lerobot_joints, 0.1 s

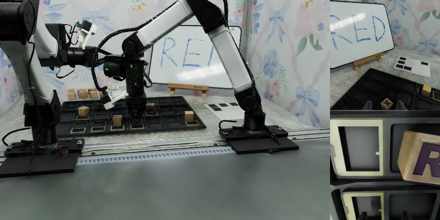R joints 66 118 84 -55 1 -24, 156 48 32, 1 1 -100, 100 0 1, 36. L joints -4 62 23 31 62 5, 261 130 230, 38 -92 -7, -92 -39 6, 27. Camera -756 90 373, 93 -15 -32, -16 -99 0
{"right_j1.pos": 66.3, "right_j2.pos": 117.7, "right_j3.pos": 84.3, "right_j4.pos": -55.1, "right_j5.pos": 0.9, "right_j6.pos": -24.2, "right_grip.pos": 39, "left_j1.pos": -4.2, "left_j2.pos": 61.5, "left_j3.pos": 22.9, "left_j4.pos": 30.6, "left_j5.pos": 61.5, "left_j6.pos": 4.5, "left_grip.pos": 28}

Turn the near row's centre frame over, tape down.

{"right_j1.pos": 66.2, "right_j2.pos": 119.6, "right_j3.pos": 83.6, "right_j4.pos": -53.1, "right_j5.pos": 0.8, "right_j6.pos": -24.7, "right_grip.pos": 39, "left_j1.pos": -4.2, "left_j2.pos": 61.5, "left_j3.pos": 22.9, "left_j4.pos": 30.6, "left_j5.pos": 61.5, "left_j6.pos": 4.5, "left_grip.pos": 29}
